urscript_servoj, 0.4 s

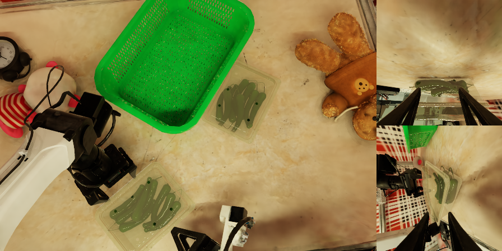R joints 88 82 22 27 36 111, 113 25 77, 62 65 -45, -30 -33 -89, 39. L joints -22 106 70 -67 19 -55, 232 153 45, -33 -23 -92, 57 -82 0, 72. Camera 152 4 749, 27 -3 -96, -12 -99 0
servoj([1.5356, 1.4320, 0.3794, 0.4635, 0.6243, 1.9310]) # right
rq_move(151) # right
servoj([-0.3911, 1.8514, 1.2220, -1.1687, 0.3268, -0.9586]) # left
rq_move(62) # left

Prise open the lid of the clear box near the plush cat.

rq_move(153) # right
servoj([-0.3955, 1.8471, 1.2122, -1.1710, 0.3304, -0.9601]) # left
